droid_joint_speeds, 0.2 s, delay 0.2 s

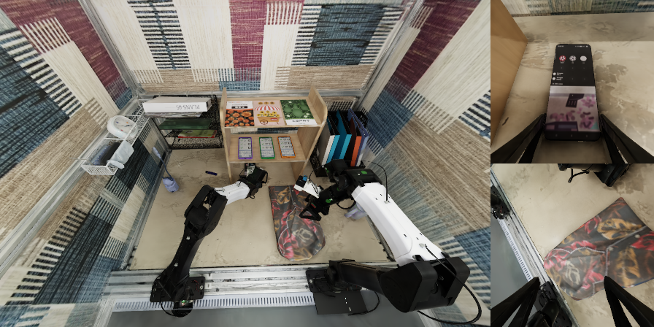R joints 4 76 71 -78 -30 -47, 231 -210 189, 5 50 -87, 79 -55 -27, 89. L joints -40 135 96 -9 -29 -27, 492 -9 14, 73 -1 -68, -3 -100 -3, 72. Camera -24 37 799, 63 -2 -78, -5 -100 -1

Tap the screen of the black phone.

[0.00, 0.00, 0.00, 0.00, 0.00, 0.00, 0.00, 0.01, -0.04, -0.05, 0.03, 0.00, 0.01, 0.06]
